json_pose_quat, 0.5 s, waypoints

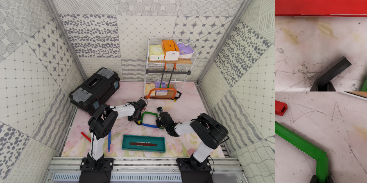R 322 -115 16, 71 23 -67, 32 -95 2, 15. L 313 77 17, 23 1 -97, 5 -100 0, 13. Camera -119 62 894, 63 -1 -78, 0 -100 1
{"right": {"position": [0.322, -0.115, 0.016], "rotation": [0.057, -0.900, -0.153, -0.403], "gripper": 0.015}, "left": {"position": [0.313, 0.077, 0.017], "rotation": [0.004, -0.993, -0.023, -0.114], "gripper": 0.013}}

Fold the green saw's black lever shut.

{"right": {"position": [0.321, -0.114, 0.015], "rotation": [0.060, -0.902, -0.152, -0.400], "gripper": 0.000}, "left": {"position": [0.331, 0.060, 0.017], "rotation": [-0.016, -0.983, 0.142, -0.119], "gripper": 0.000}}
